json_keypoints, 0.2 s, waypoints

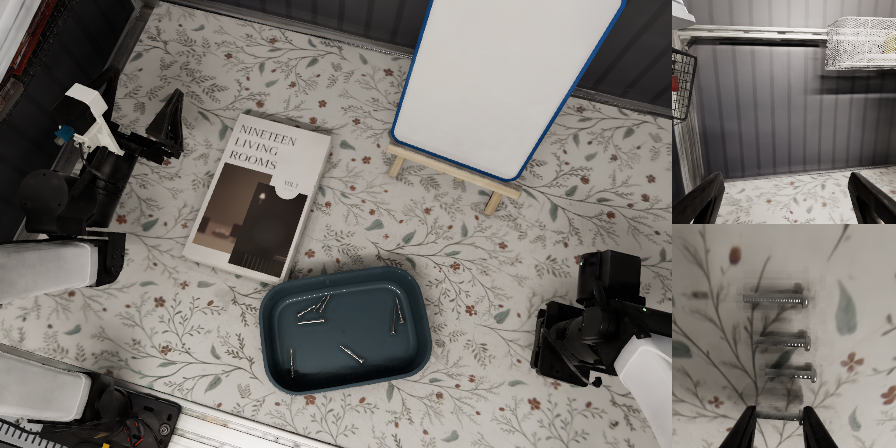R 267 -302 22, 1 -3 -100, -100 1 -1, 32. L 421 338 229, 96 -13 26, -13 -99 -2, 90. Camera 136 -5 750, 31 8 -95, 27 -96 0
{"right": {"points": [265.5, -299.1, 142.4, 293.1, -302.4, 22.8, 240.7, -302.0, 22.2]}, "left": {"points": [306.4, 354.0, 198.2, 414.2, 284.1, 228.1, 428.2, 392.8, 230.7]}}

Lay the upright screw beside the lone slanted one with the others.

{"right": {"points": [266.3, -300.6, 139.5, 291.4, -307.7, 20.2, 245.9, -307.9, 19.3]}, "left": {"points": [306.4, 354.0, 198.3, 414.2, 284.2, 228.3, 428.1, 392.9, 230.9]}}
